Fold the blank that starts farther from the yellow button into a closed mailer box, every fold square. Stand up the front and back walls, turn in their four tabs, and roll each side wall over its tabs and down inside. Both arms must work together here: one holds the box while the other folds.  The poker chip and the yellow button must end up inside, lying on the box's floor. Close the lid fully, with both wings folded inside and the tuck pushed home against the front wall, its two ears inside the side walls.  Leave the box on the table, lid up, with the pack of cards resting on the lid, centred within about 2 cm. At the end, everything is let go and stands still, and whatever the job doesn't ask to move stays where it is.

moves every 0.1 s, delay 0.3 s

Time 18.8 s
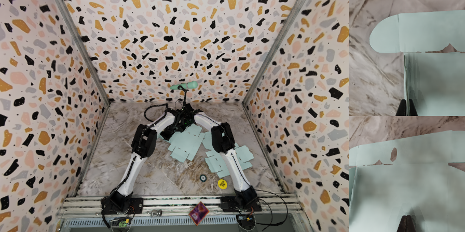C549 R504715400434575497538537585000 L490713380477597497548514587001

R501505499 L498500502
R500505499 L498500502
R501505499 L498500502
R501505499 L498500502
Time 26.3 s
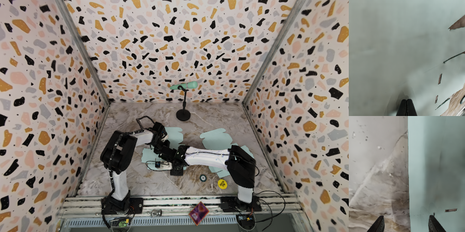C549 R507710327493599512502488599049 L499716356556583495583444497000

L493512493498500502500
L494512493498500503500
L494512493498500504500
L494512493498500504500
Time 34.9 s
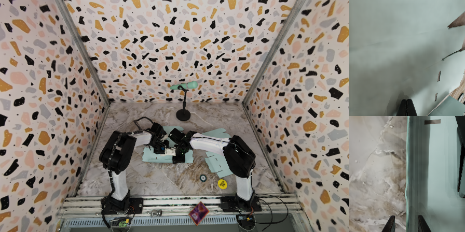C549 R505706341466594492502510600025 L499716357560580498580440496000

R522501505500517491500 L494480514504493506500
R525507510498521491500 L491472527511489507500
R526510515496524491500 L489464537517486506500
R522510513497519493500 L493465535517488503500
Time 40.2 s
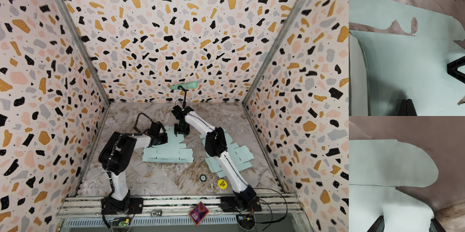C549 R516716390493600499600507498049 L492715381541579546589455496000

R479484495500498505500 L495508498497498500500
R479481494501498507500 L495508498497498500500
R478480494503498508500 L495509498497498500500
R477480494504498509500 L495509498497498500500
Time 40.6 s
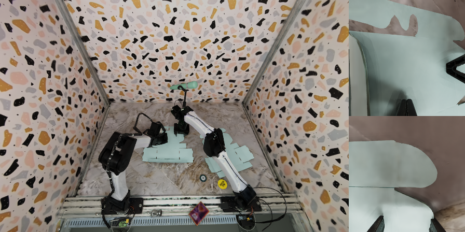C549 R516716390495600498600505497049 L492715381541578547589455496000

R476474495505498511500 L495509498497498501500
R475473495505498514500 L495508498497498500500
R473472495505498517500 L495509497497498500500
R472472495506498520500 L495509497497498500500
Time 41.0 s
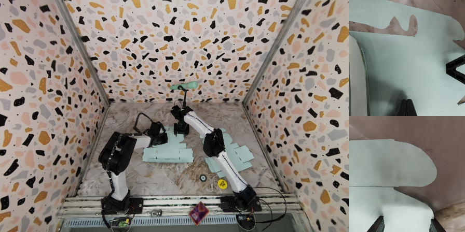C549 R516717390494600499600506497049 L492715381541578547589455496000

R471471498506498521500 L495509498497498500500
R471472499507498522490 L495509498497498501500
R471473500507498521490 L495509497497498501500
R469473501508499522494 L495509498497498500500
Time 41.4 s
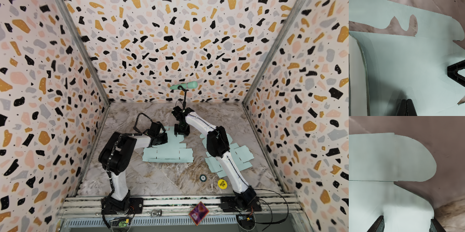C549 R516716389489599503599511497049 L492715381541578547589455496000

R467474501509498522500 L495508498497498500500
R465474501508498518500 L495509497497498501500
R464474501506497514500 L495509498497499501500
R464475501505496513500 L495509498497498500500
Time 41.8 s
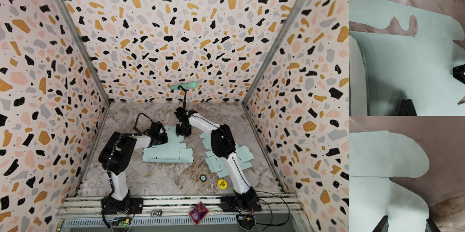C549 R517716389483598509598518495040 L492715381541578547589455496000

R464474501505496513500 L495509498497498500500
R469477501506496508493 L495509498497498500500
R473480500506496505494 L495508498497498500500
R474481501507496503500 L495509498497498501500
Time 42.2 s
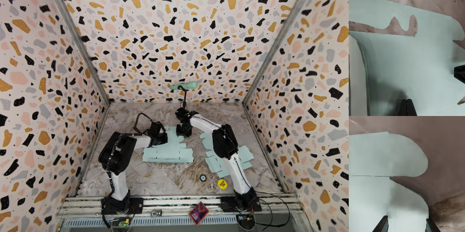C549 R517716389482598509598518494040 L492715381541578547589455496000

R475483501507496501495 L495509497497499500500
R477487501507496498495 L495509498497498501500
R479491501507496495500 L495509498497498500500
R478492501506497498500 L495509498497498500500
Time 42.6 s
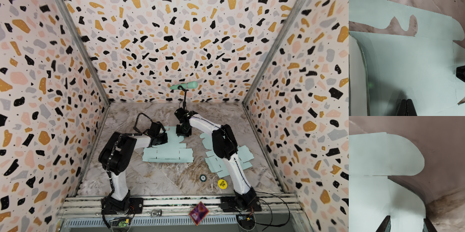C549 R518715389488599512599513495033 L492715381541578547589455496000

R480494501505497494495 L495509497497498501500
R481495501505497491495 L495509497497498500500
R481495501505497491493 L495509497497498500500
R481495499504497493495 L496509497497499500500
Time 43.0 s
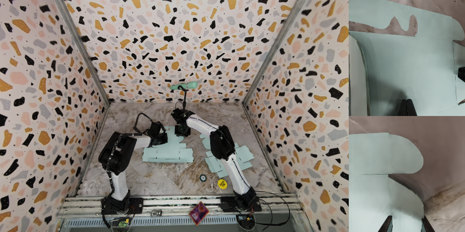C549 R518715389498599515600502497029 L492715382541578547589455496000

R480494499503498495500 L496509497496499500500
R479495499502498496500 L496508497496499500500
R479495499502498500477 L496509497496499500500
R480496497502498503477 L496509496496499500500
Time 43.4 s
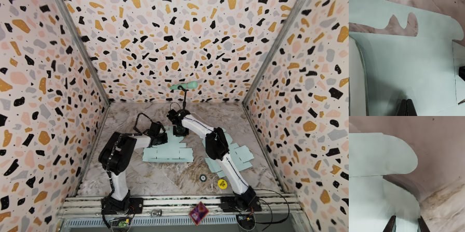C549 R519715389514598517599486498023 L492715382541578547589455496000

R478501497502498506489 L497509496496499500500
R478510497500498506500 L497509496496499500500
R478510497500498506500 L497509496496499500500
R478509497500498506500 L497509496496499500500
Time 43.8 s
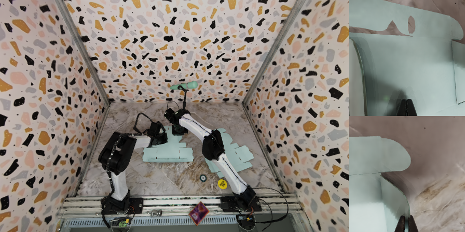C549 R519711390519596519598481498003 L491715382541578547589455497000

R478509497500498506497 L497509496496499500500
R478509497500498506497 L497509496496499500500
R478509497500498506497 L497509496496499500500
R478509497500498506497 L497509496496499500500
R478510497500498506497 L497509496496499500500
R478510497500498506497 L497509496496499500500
R478509497500498506497 L497509496496499500500
R478509497500498506497 L497509496496499500500
R478509497500498506540 L497509496496499500500
R478509497500498506540 L497509496496499500500
R480508497500498505527 L497509496496499500500
R491500498500500503500 L497509496496499500500
R494496500500500504500 L497509496496499500500
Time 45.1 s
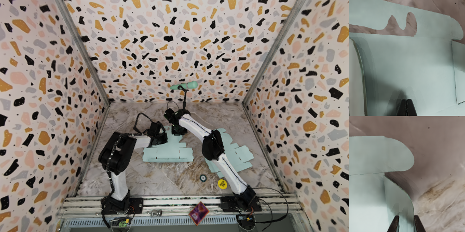C549 R515714389516597519599484500042 L491715382541578547589455497000

R494496500500500504500 L497509496496499500500
R494496500500500504500 L497509496496499500500
R492493500498500511500 L497509496496499500500
R489490500495500519500 L497509496496499500500
R485486500493499526500 L497509496496499500500
R481481501493498529500 L497509496496499500500
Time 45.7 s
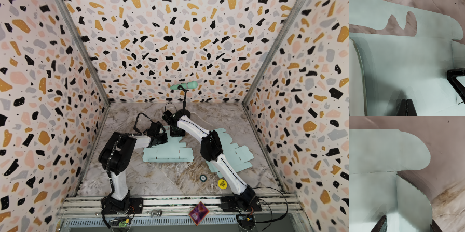C549 R515715389514597518599485499043 L491715382541578547589455497000

R479477501493497531500 L497509496496499500500
R478474502494496531500 L497509496496499500500
R488476502499497523500 L497509496496499500500
R499477506504499516500 L497509496496499500500
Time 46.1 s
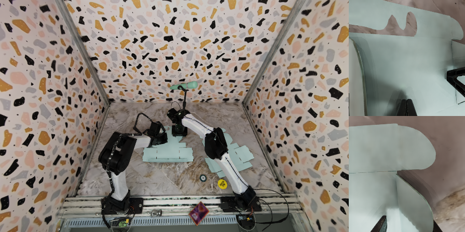C549 R510715387488599507599512498043 L491715382541578547589455497000

R504478507508500512500 L497509496496499500500
R504478509511501509500 L497509496496499500500
R502478510510501505500 L497509496496499500500
R501478511510501500500 L497509496496499500500
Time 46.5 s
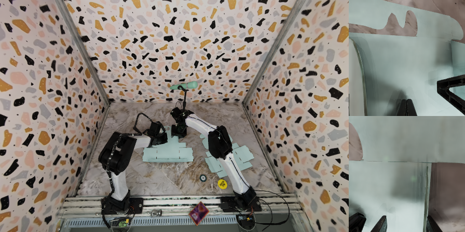C549 R507715386473596503596527497043 L491715382541578547589455497000

R501478511508501499500 L497509496496499500500
R503478513508501499500 L497509496496499500500
R507481513509501495490 L497509496496499500500
R511484512510501492490 L497509496496499500500
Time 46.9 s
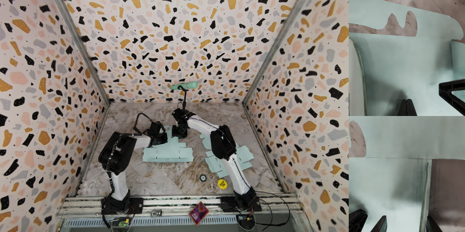C549 R507715385470595506595530498043 L491715382541578547589455497000

R512486511509501491494 L497509496496499500500
R512488509509500488495 L497509495496499500500
R515491509509501485500 L497509495496499500500
R517495508509501482500 L497509495496499500500
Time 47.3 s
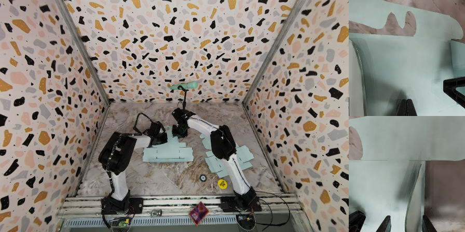C549 R508715386474596508597526498034 L491715382541578548589455497000

R518500505506501483500 L497509495496499500500
R522506504504502478500 L497509495496499500500
R525507504504502474500 L497509495496499500500
R525505504504502475492 L497509495496499500500
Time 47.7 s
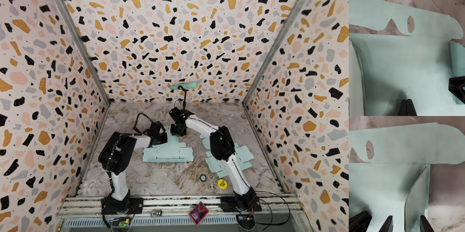C549 R507712388481597516598519501030 L491715382541578548589455497000

R525503500502502476492 L497509495496499500500
R526500499501502478495 L497509495496499500500
R526498501501502479500 L497509495496499500500
R527499499501502482477 L497509495496499500500
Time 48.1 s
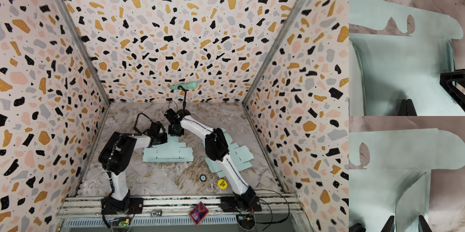C549 R506714388495598518600505502022 L491715382541578548589455497000

R527499498500502485478 L497509495496499500500
R526501498500502487488 L498509495496500500500
R522508498498503490494 L497509495496500500500
R520509498498503491495 L497509495496499500500
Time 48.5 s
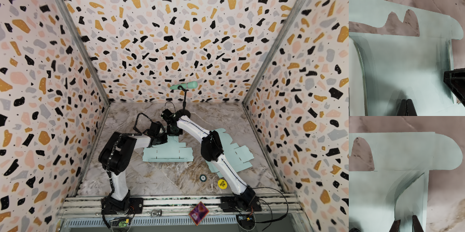C549 R508711389504598521600495502006 L491715382541578548589455497000

R520510498498503491495 L497509495496500500500
R519510498498503491496 L497509495496500500500
R519510498498503492496 L497509495496500500500
R519510498498503492496 L497509495496500500500
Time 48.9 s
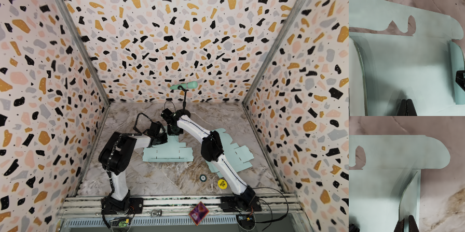C549 R508711389505598522600494502005 L491715382541578548589455497000

R519510498498503492496 L497509495496500500500
R518511498498503492496 L497509495496500500500
R518511498498503492496 L498509495496500500500
R518510498498503492496 L497509495496500500500
R518511498498503492496 L497509495496500500500
R518511498498503492496 L498509495496500500500
R514508498500502493496 L497509495496500500500
R509505499502501495496 L497509495496499500500
R505503500503499496496 L497509495496500500500
R500501501505498498496 L497509495496500500500
R501500502506498496514 L497509495496500500500
R502500502508499494507 L497509495496500500500
R505498502509499493500 L497509495496500500500
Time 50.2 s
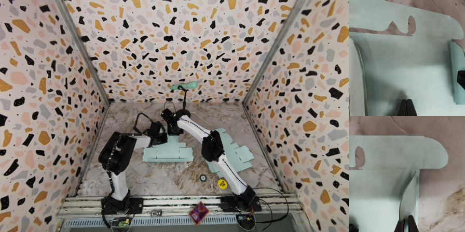C549 R508711389506597524600493503005 L491715382541578548589455497000

R512494503509499492500 L498509495496500500500
R513489501508499493500 L498509495496499500500
R515488501507499493500 L498509495496499500500
R517488501505499493500 L498509495496499500500
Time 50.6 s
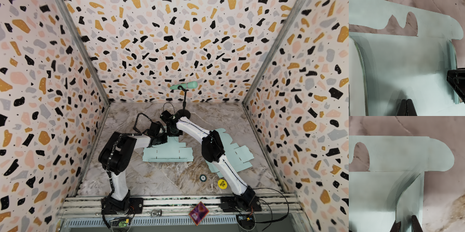C549 R508713390506596528600493503011 L491715382541578548589455497000

R519489501504499493500 L497509495496499500500
R518488500503499493500 L497509496496499500500
R518488500503499493500 L497509495496499500500
R518488500502499493514 L497509495496499500500
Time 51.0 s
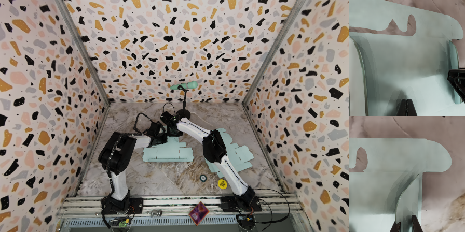C549 R508713390506595531600493503011 L491715382541578548589455497000

R518489500502499493514 L498509495496499500500
R518487501503500493508 L498509495496499500500
R517486502503500493500 L497509495496499500500
R515485503503500494500 L497509495496499500500
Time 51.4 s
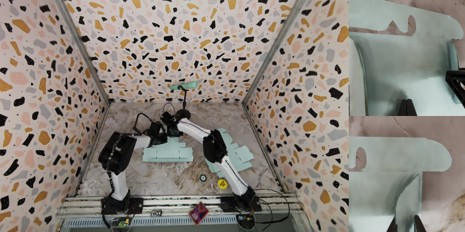C549 R508714389506595530600492504024 L491715382541578548589455497000

R512484504504500496500 L498509495496499500500
R507488503503500497500 L498509495496499500500
R505494502 L497509495496499500500
R503501501 L497509496496499500500
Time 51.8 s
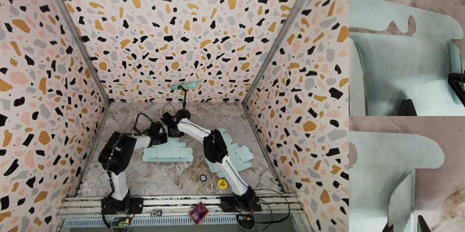C549 R511711389510594532599488504024 L491715382541578548589455497000

R501504501 L497509495496499500500
R500504501 L497509495496499500500
R499504501 L498509495496499500500
R499504501 L498509495496499500500
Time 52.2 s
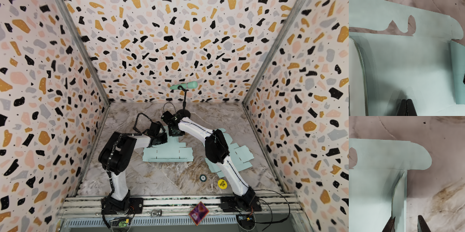C549 R512709389512594533599486504024 L491715382541578548589455497000

R499503501 L497509495496499500500
R499503501 L497509495496499500500
R499503501 L497509495496499500500
R499504501 L498509495496499500500
R500505500 L498509495496499500500
R500505500 L497509495496499500500
R501506500 L497509495496499500500
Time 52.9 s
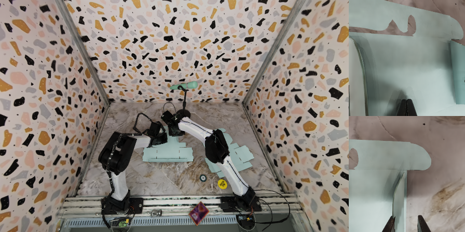C549 R512708389511593534599487504024 L491715382541578548589455497000

R500506499 L498509495496499500500
R500503500 L497509495496499500500
L497509495496499500500
L498509495496499500500
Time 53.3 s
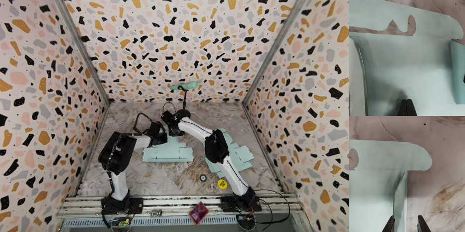C549 R512709389512594533599486504024 L491715382541578548589455497000

L498509495496499500500
R498503501502500500500 L498509495496499500500
R497505502504501499500 L497509495496499500500
R497506502504501499500 L497509495496499500500
R498509500503501498500 L497509495496499500500
R499512498 L497509495496499500500
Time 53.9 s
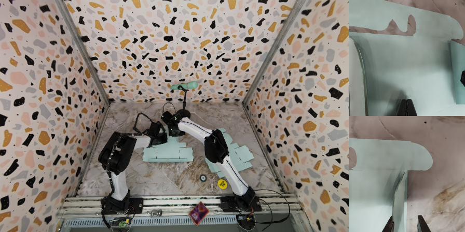C549 R511709390511593534599486504024 L491715382541578548589455497000

R500514498 L498509495496499500500
R501512497 L498509495496499500500
R500509497 L498509495496499500500
R500506498 L497509495496499500500
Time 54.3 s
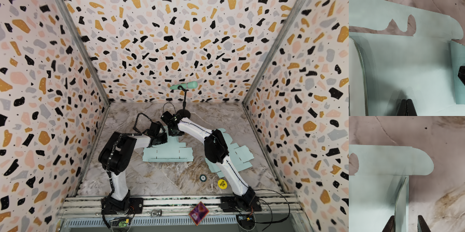C549 R511711391512593536599486503024 L491715382541578548589455497000

R500505498 L497509495496499500500
R500505498501500499487 L497509495496499500500
R500505497501500499487 L497509495496499500500
R500504497501500499493 L498509495496499500500
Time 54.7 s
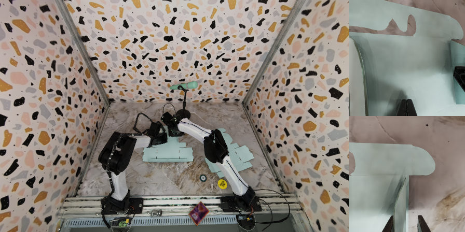C549 R511712391512593535599486503024 L491715382541578548589455497000

R498500498 L497509495496499500500
R497497500 L497509495496499500500
R498496501 L497509495496499500500
R500497501500500500487 L498509495496499500500
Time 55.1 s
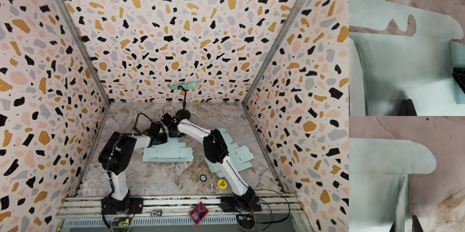C549 R512714390513592536599485503012 L491715382541578548589455497000

R501497501500500500487 L498509495496499500500
R501497501 L497509495496499500500
R498498500 L497509495496499500500
R498498500 L498509495496500500500
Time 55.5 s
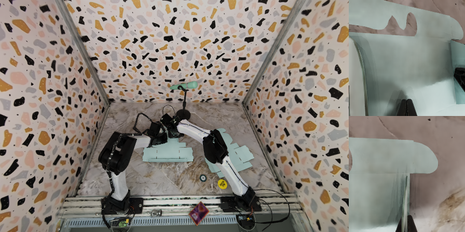C549 R512714390514592536599484503001 L491715382541578548589455497000

R498497500 L498509495496500500500
R499498500500500504499 L498509495496499500500
R500498500500500507500 L498508495496499500500
R500498499500499509500 L497508495496499500500
R500499499499499510500 L497509495496500501500
R499499499499499507500 L498509495496500501500
R499499499499499505500 L498509495496500500500
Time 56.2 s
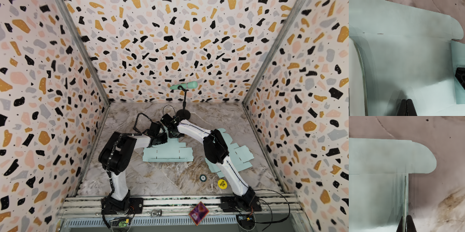C549 R512714390510592537599488503001 L491715382541578548589455497000

R499499499499499503500 L497508495496499500500
R499498499499499503500 L497509495496499500500
R499498499499499503500 L497509495496499500500
R499498499 L498509495496500500500
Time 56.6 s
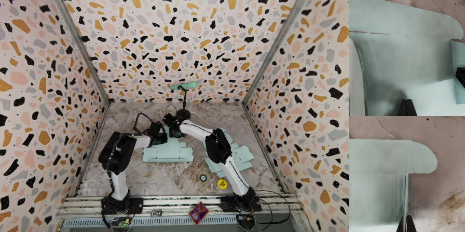C549 R512714390508593537600491503001 L491715382541578548589455497000

R499498499 L497509495496500501500
R499498499 L497509495496500500500
L498509495496500500500
L498509495496499500500
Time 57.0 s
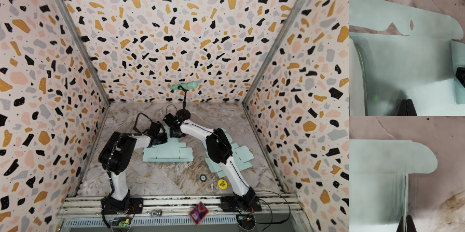C549 R512714390506593536600493503001 L491715382541578548589455497000

L498509495496500500500
L497509495496500500500
L498508495496500500500
L497509495496500501500
L498509495496500500500
L497508495496499500500
L497509495496500501500
L498509495496500500500
L498494493496496500500
L498480490496493500500
L495466478496493502500
L492454469497495503500
R502500501 L494449464501497502500
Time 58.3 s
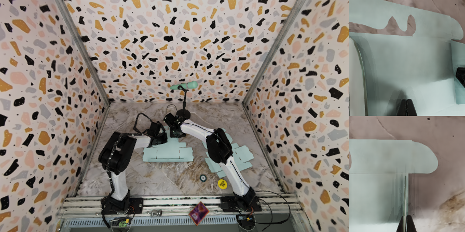C549 R512714390504593536600494504001 L491715382540578548589455499000

R503502501501502498500 L495450466504498501500
R503502501501502498500 L497462475504499500500
R503502501 L497474474504499501500
R503502501 L497480471504499501500
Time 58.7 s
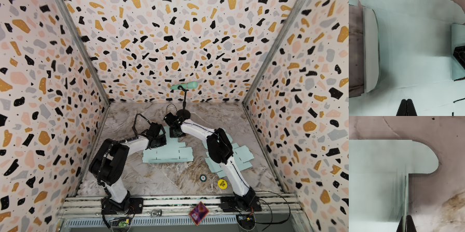C549 R511713390503594535600495505001 L488706369532584544592462505000

R503502502 L499488473505499501500
R502502502 L502490483506499499500
R502502502 L504495497507498497500
R501502501 L505498505507498496500
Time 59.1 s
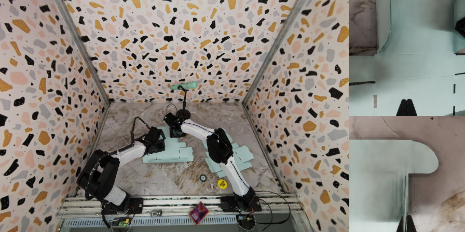C549 R512713390504593535600494504001 L485706356527587542595469505000

R500502501 L509497512509499494500
R499502500 L512498516510499493500
R499502500 L513500516509500493500
R499502500 L513499516509500493500
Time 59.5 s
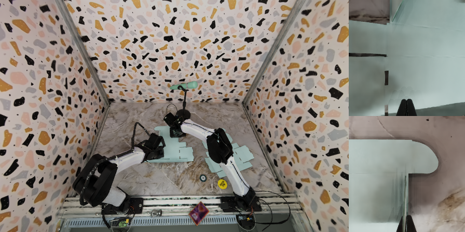C549 R512713390505593536600493503001 L483711352523589540596472507000

R499502501 L513495518509500492500
R499502500 L512497516508500493500
R499502500 L509499511507500494500
R499502500 L507501505505500495500
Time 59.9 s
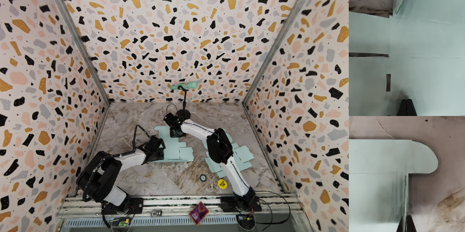C549 R512713390505593536600493503001 L483715353524587542595471506000

R499502500 L500500500500500500500
R499502500
R499502500 L500499499
R499502500
